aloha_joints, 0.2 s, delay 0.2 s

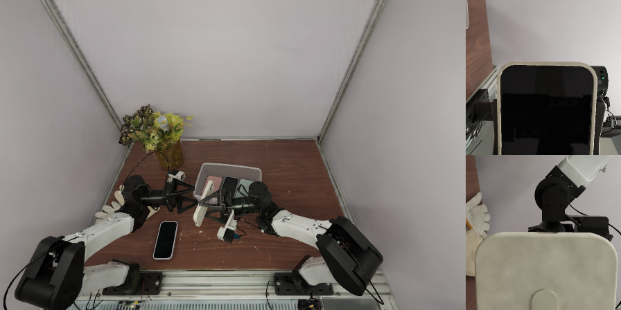R joints 40 79 33 43 -53 -90, 180 33 243, -7 100 -4, 2 4 100, 76. L joints -14 71 27 42 74 -89, 229 83 243, 5 -100 -1, 1 -1 100, 93. Camera -132 -70 871, 66 1 -75, 0 -100 -2
[-0.247, 1.245, 0.474, 0.737, 1.288, -1.556, 0.98, 0.707, 1.374, 0.572, 0.753, -0.928, -1.579, 0.80]

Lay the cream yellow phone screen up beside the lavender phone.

[-0.430, 1.242, 0.489, 0.705, 1.084, -1.549, 1.00, 0.707, 1.374, 0.572, 0.749, -0.928, -1.580, 0.63]
